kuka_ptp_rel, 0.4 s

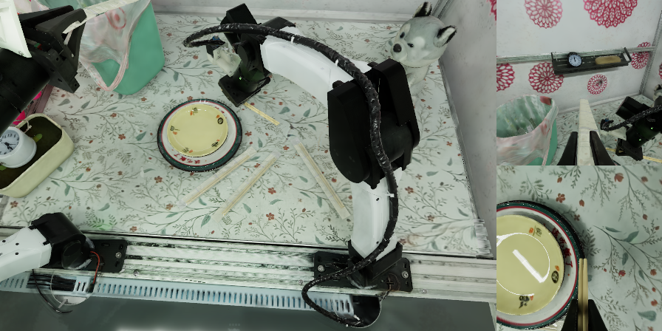R joints 35 117 96 -50 -9 -9, 371 -10 102, 20 32 -92, 73 -68 -7, 8. L joints -37 41 58 -19 -18 1, 242 182 422, 94 -33 -2, -33 -94 -3, 13. Camera -98 -76 717, 43 3 -90, 6 -100 -1

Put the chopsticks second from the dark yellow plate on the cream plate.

R: PTP_REL {A1 4.92, A2 9.06, A3 13.78, A4 -2.58, A5 -7.58, A6 -18.35}
R: GRIP(0.0)
L: PTP_REL {A1 32.91, A2 9.97, A3 11.97, A4 -4.81, A5 25.88, A6 3.25}
L: GRIP(0.0)
